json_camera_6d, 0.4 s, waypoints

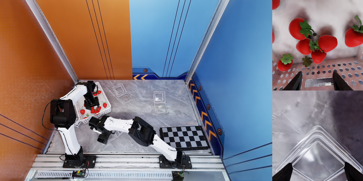R -215 336 867, -12 61 78, 30 -73 61, 92. L -333 142 938, 4 70 71, 93 -28 22, 55. Camera 892, -1 -65 -76
{"right": {"position": [-0.215, 0.336, 0.867], "rotation": [-0.947, -0.305, 0.099, 0.300, -0.729, 0.615], "gripper": 0.092}, "left": {"position": [-0.333, 0.142, 0.938], "rotation": [-0.356, -0.653, 0.669, 0.933, -0.281, 0.223], "gripper": 0.055}}

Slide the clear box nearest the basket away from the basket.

{"right": {"position": [-0.174, 0.337, 0.861], "rotation": [-0.821, -0.507, 0.263, 0.562, -0.631, 0.535], "gripper": 0.093}, "left": {"position": [-0.333, 0.142, 0.938], "rotation": [-0.357, -0.651, 0.670, 0.933, -0.279, 0.226], "gripper": 0.054}}
